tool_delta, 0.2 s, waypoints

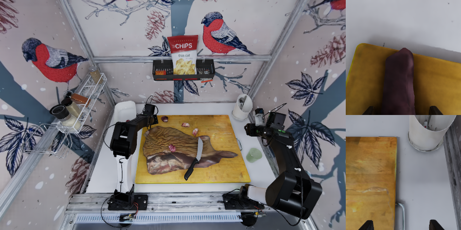R 452 679 473, 0 72 70, 100 0 0, 53. L -169 834 650, -4 81 59, 98 -9 20, 51. Camera 876, -1 76 65, 100 1 0

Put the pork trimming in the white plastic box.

R500500500500500500501 L492499513499496502491
